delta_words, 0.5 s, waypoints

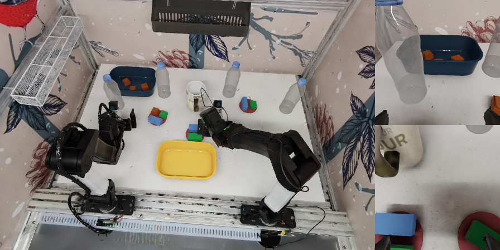R 119 859 536, -1 72 69, 100 5 -3, 91. L -280 830 586, -2 22 98, 100 2 1, 91. Camera 946, 1 85 53, 100 -1 0

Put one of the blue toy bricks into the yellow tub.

R left 56 down 6 away 6 tipnear 4 cw 3 tipright 3
